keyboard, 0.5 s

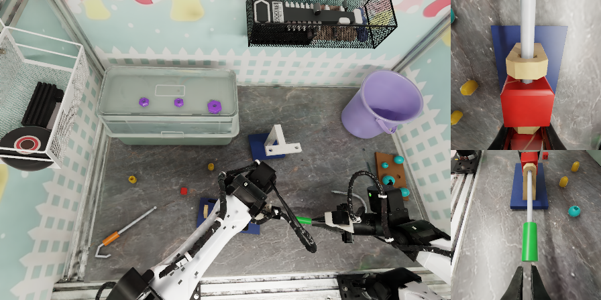R 316 667 65, -81 58 8, 9 0 100, 7. L 68 661 92, 2 100 2, -9 3 -100, 26. Camera 750, 6 91 40, 100 -7 0

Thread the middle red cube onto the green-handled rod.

R> x1 L> d1 f3 x26
